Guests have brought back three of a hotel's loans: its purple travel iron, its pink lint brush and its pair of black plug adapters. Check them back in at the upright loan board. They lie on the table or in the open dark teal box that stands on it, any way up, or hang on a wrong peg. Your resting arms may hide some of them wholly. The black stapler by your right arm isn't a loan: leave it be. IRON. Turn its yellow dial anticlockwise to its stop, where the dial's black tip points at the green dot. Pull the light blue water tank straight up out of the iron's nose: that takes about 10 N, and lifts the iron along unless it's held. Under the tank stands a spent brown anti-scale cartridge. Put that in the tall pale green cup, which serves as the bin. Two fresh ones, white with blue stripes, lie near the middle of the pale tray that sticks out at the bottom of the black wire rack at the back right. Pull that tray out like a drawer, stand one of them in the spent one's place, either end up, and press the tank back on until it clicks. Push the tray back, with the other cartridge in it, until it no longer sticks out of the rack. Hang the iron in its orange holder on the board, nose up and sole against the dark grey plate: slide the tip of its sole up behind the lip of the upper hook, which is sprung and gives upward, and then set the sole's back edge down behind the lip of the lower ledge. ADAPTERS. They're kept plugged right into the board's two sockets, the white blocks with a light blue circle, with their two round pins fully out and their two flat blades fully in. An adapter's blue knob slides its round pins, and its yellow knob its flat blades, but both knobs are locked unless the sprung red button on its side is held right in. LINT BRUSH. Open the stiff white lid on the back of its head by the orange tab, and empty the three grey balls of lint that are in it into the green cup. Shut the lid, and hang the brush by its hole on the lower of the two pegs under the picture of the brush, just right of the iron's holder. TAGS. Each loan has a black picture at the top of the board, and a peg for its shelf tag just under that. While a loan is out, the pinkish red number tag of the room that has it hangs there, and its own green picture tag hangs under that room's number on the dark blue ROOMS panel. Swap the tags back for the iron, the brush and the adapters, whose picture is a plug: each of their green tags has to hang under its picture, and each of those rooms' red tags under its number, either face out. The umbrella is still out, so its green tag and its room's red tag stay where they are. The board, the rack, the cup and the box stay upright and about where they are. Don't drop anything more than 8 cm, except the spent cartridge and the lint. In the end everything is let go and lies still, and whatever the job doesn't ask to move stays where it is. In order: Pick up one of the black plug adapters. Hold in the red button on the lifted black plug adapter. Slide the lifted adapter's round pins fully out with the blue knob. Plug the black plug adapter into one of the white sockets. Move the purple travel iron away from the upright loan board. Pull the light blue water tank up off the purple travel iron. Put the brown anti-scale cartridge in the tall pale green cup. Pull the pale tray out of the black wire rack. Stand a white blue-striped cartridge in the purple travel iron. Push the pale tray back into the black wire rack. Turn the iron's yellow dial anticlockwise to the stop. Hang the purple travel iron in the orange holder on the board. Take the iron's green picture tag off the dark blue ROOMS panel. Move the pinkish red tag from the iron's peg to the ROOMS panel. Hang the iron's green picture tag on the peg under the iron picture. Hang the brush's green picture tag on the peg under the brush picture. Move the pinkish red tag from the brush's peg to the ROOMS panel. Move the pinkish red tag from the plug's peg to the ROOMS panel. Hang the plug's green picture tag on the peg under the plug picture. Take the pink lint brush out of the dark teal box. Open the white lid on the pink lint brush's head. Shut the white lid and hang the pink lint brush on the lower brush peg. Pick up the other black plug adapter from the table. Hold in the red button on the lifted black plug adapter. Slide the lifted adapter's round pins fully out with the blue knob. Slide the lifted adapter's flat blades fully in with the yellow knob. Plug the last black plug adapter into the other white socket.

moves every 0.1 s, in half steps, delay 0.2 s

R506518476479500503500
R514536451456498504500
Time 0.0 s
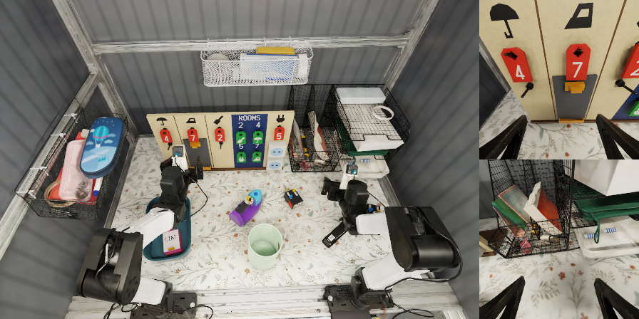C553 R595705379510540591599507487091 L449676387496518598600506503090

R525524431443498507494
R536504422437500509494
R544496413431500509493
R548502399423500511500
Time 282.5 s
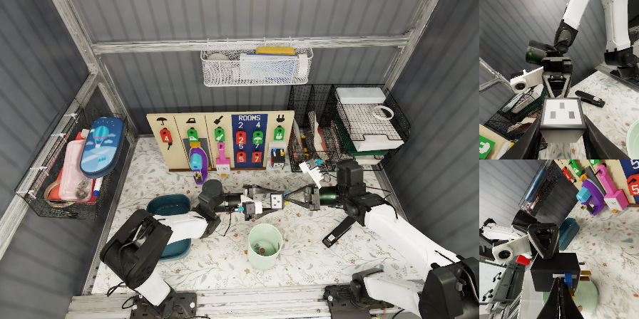C553 R534669340404524512527577559000 L528667336600494501504562422048

R509524516495514488500 L501486489507506496490
R506516508497516487500 L502488490506504498490
R503500495501512486500 L502490493
R503488485504510486500 L503494497
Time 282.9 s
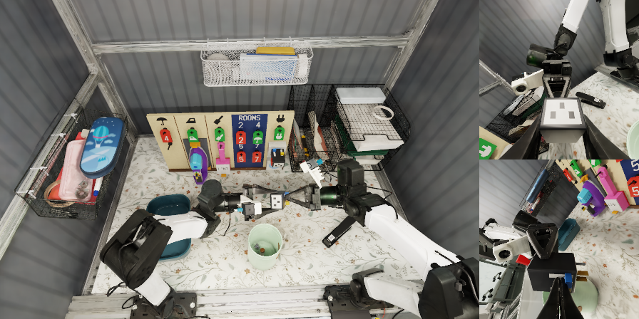C553 R534668339404524512526576559000 L527666335600492498504564423048

R518488487507508489500
R532486491508506494500 L502504512494494502490
R538514504509506495500 L500508518493490504490
R538542517509510495500 L496514527491488505490
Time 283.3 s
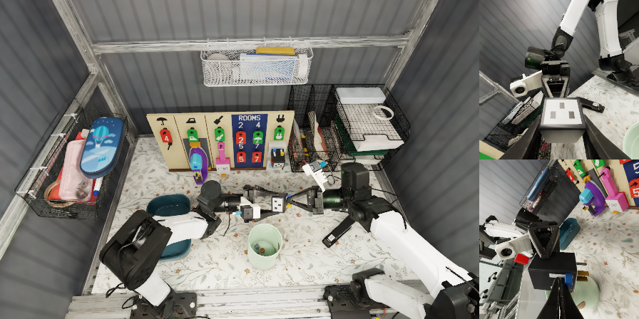C553 R536665335404525513528573562000 L528663331599491492500567426048

R528564524505512493500 L493516529491488505490
R516576525498516491500 L492512528493488504490
R499564527495514491500 L494504521497490500490
R483536523499510493500 L496508517496492501490
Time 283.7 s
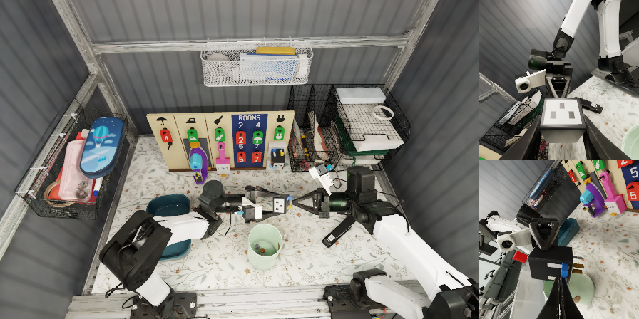C553 R540671335404525516529572563000 L529664332599492492500566425048

R483510517503506497500 L496512517494492502490
R490502513503504497500 L497516515493494504490
R499502514502506499500 L499516511493494504490
R500502513500506497500 L501516507493498504490
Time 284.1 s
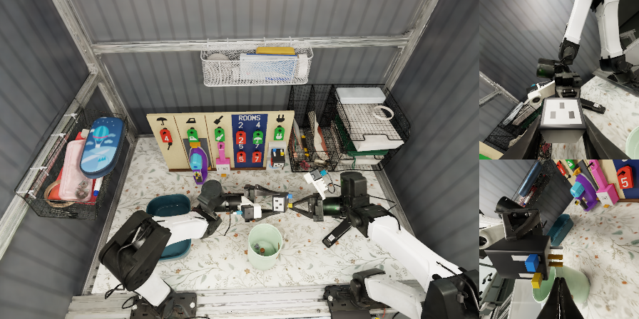C553 R538676336405527516532573561000 L528663333599491494502567426048

R499496508500506497500 L501514504495498504490
R495490504499506496500 L501516502495500504490
R495478497500506497500 L501514502495500504490
R495466491504506499500 L502512499
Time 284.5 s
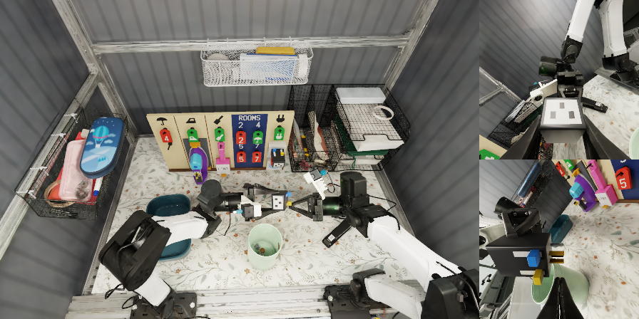C553 R538677336405528517532573560000 L528663334599491496503566425048

R494456490507506499500 L500512500
R492452488507506499500 L500510500
R487450485506504500500 L500510500
R483442480507500502500 L501510502
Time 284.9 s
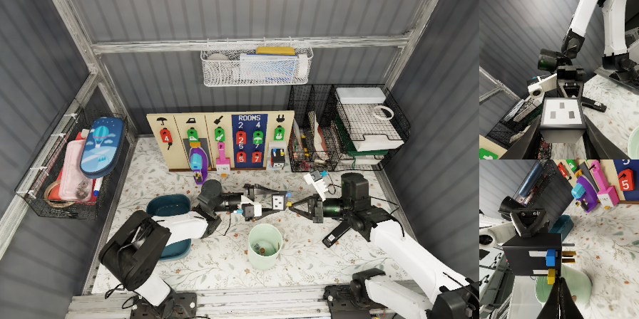C553 R537674334406529519535571561000 L528663333599491495502566425048

R483438480511498504500 L500510503
R486440483512496505500 L500508503
R491448492512496505500 L500508503
R490450495512494508500 L501510504
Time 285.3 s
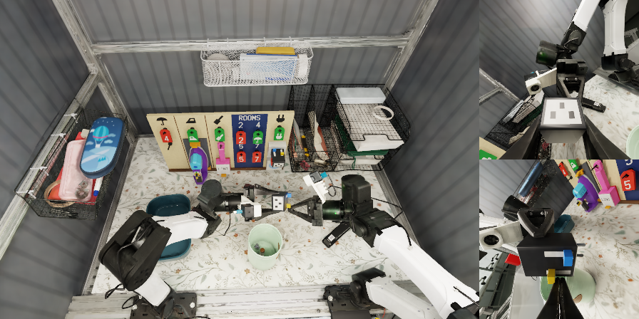C553 R536671331407531521537570561000 L528663333599491495502566425048

R489450493512494508500 L501510504
R489450493513494510500 L501510504
R489448493513492510500 L500508503
R489446493515492511500 L500508503
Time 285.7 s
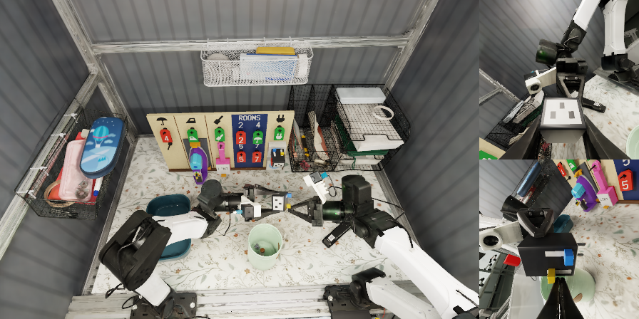C553 R536671331408532521538570560000 L528663333599491495502566425048

R492460499512490511500 L500508503
R494476505509490511500 L500510503494498502490
R503500510502488509500 L501514504493498504490
R512516514495488507500 L503514503493498504490
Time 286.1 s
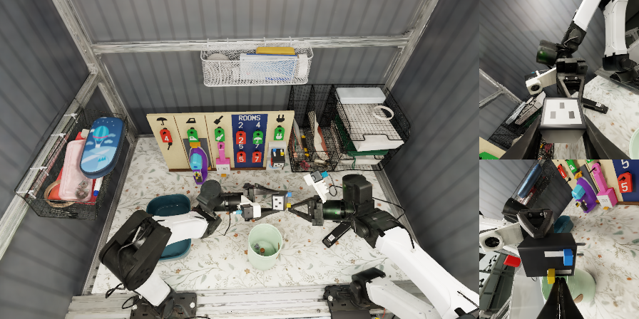C553 R536670331408532521538570560000 L528662333599490495503568427048

R529504507497490505500 L501508502
R543488495498492504500 L500498497
R546466498501496504500 L499486493505504496490
R543470508500502500500 L499474490510506494490
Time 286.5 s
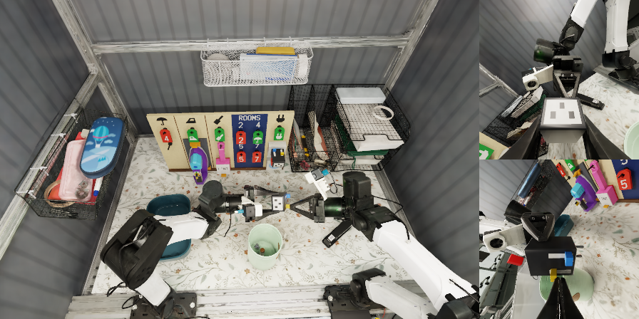C553 R539669333406528517533572561000 L528668335600495499503562421048

R529500507492504496500 L500464487513508491490
R518524503486506493500 L500464487513508491490
R511542501481506493500 L499466490513506491490
R512544505482508491500 L498468491512506492490
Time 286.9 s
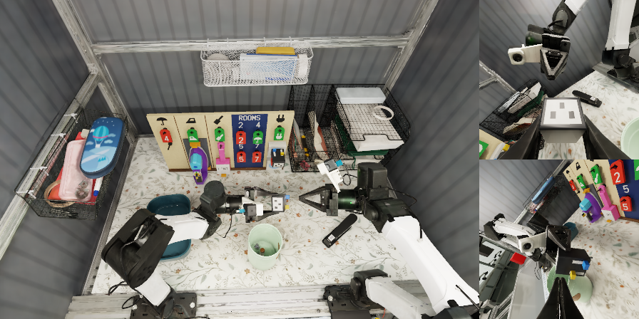C553 R543659334404523517529568568000 L528669335600495499502561421048

R511542507482508491500 L499472493510504494490
R512542508482508491500 L499476496506502495490
R512538508485508492500 L499484498
R508530506489508493500 L500494500
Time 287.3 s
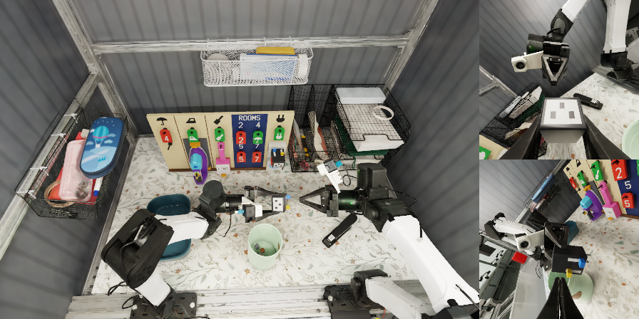C553 R543661333404525517529570565000 L528666334600493496502564424048

R505522503495506494500
R503514500 L500504503
R501508502 L500504503
R500502500 L500504503
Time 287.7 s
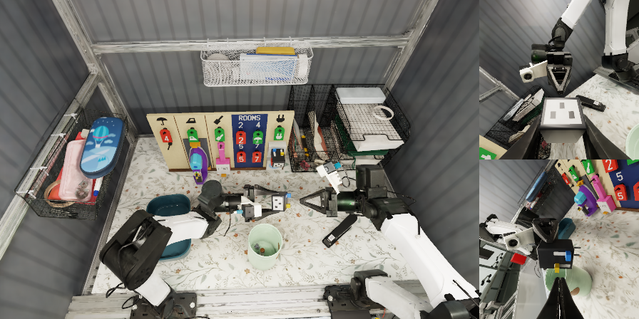C553 R544665334406528518534572561000 L528664334600491496502566424048

L500504503
hold
R499496498
R499496498
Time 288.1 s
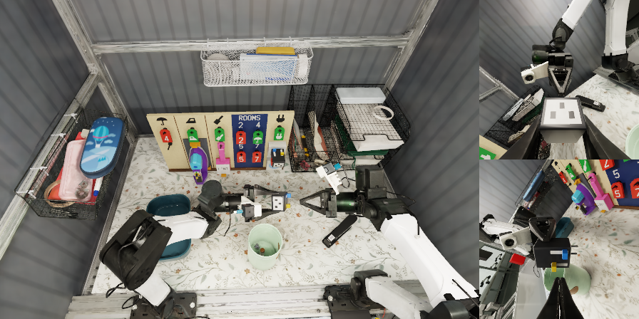C553 R544665334406529519534572560000 L528664334600491496502565424048

R500496500
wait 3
R498476510478508508517 L494492508518494500490
R498452520456516516517 L486480517538490499490
R485422544429524524531 L471452530567482495490
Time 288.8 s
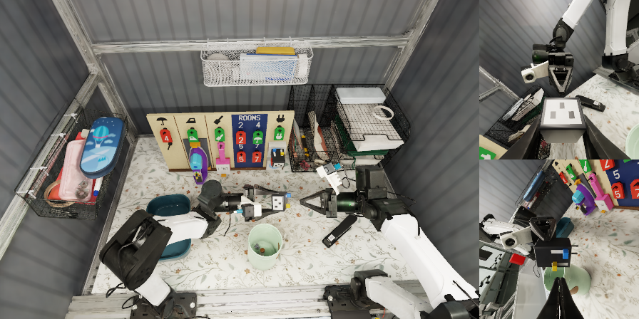C553 R544665334406529519534573559003 L528664334600492496503565424048

R473396567412528530519 L460424539590476492490
R447388579405526531528 L454408542599474490490
R428392579404524529518 L453408540599472490490
R427414562426518521527 L462430532576478493490
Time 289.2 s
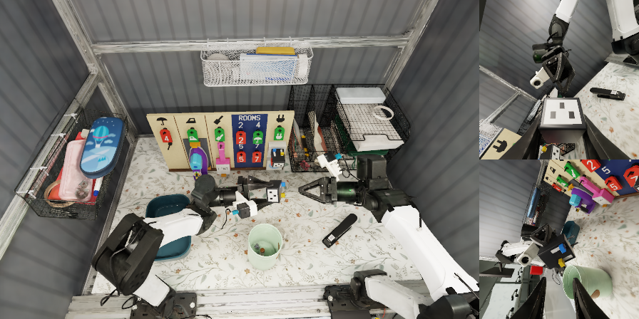C553 R541653342405525519529593524042 L522655340599488504513587453048

R438432550449512514518 L471450525556484495490
R465458533471510509510 L483470511534492497490
R483474523485508504500 L494482502521496497490
R495482515494506502500 L499488496514498498490
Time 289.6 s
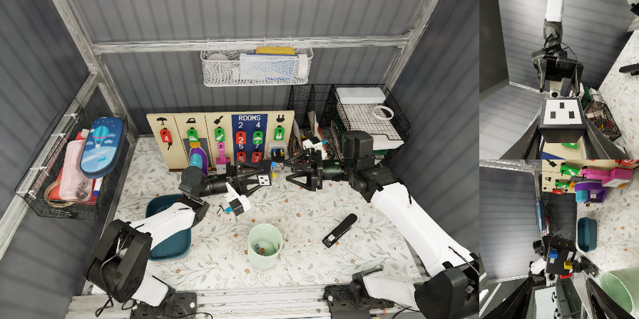C553 R530643349404523515522597492069 L517646346598483509519597482048

R496484514 L499490496510498499490
R495484512 L500490497509500498490
R495484512 L500490497507500499490
R496486508 L500490497506500498490
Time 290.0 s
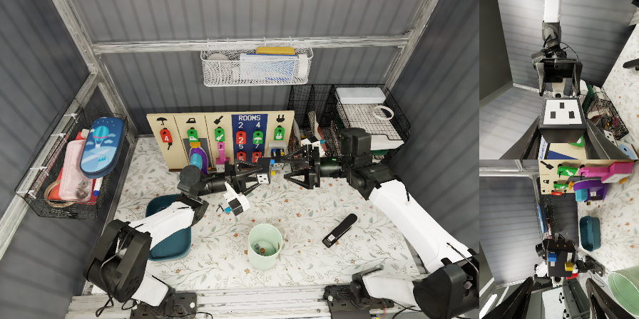C553 R530643350404523516521597487069 L516646346598483509519597486048

R497490505 L500494497
R500496503 L500496497
hold
hold
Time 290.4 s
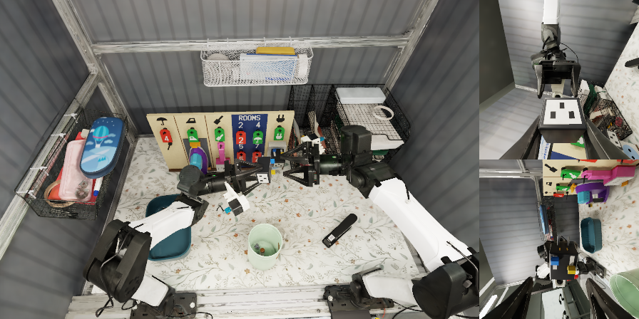C553 R530641351404522517521597489069 L516645346598482509519597488048

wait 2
R497504505
R493506511
R473510515498502501500
R457510518
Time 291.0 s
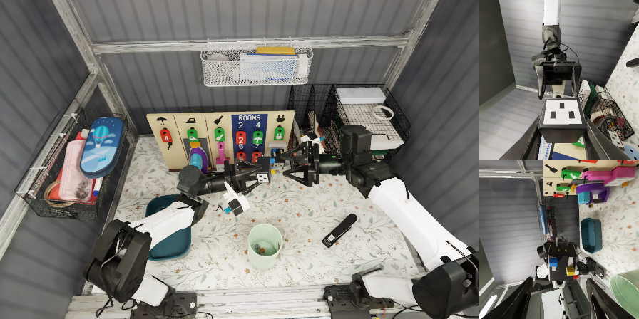C553 R529642352404523517521597489069 L516644346598481509520597489048

R448510513
R449514512
R462514508500502500500
R474516506
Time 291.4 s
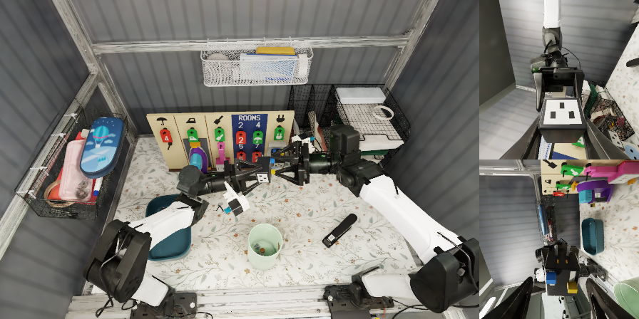C553 R522643353404522516521597489069 L516644346598481509520597489048

R488516505
R496514501496502498500
R500514500496500498491
R502514499494500500491
